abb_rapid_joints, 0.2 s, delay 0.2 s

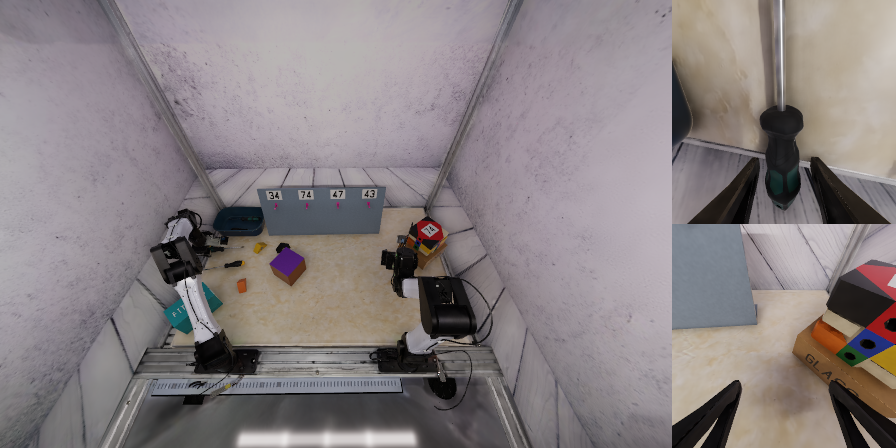R joints 0 89 26 35 8 0, 392 -332 92, 87 -15 -46, -14 -99 7, 87. L joints 28 145 126 -63 3 110, 463 540 18, 15 1 -99, -98 -12 -15, 51. Camera -142 -67 893, 66 0 -75, 0 -100 0
T_ROB_R: MoveAbsJ [-0.1,89.4,25.8,34.7,8.3,0.3], vmax, fine, tool0;
T_ROB_R: g_MoveTo 86.8;
T_ROB_L: MoveAbsJ [27.8,145.1,125.7,-63.5,3.3,110.3], vmax, fine, tool0;
T_ROB_L: g_MoveTo 50.7;

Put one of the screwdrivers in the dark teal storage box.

T_ROB_L: MoveAbsJ [27.7,144.8,125.5,-62.3,3.0,110.2], vmax, fine, tool0;
T_ROB_L: g_MoveTo 49.8;
